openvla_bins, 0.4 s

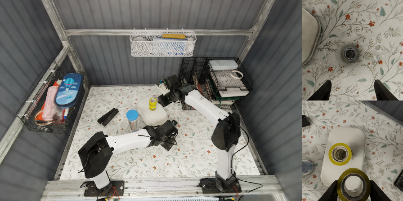R 69 -3 904, -37 16 92, 78 -48 40, 46. L 91 225 852, 34 26 91, 74 53 -42, 69. Camera 889, 0 -63 -77

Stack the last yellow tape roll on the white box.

114 125 126 128 127 128 0 134 127 141 128 132 134 199
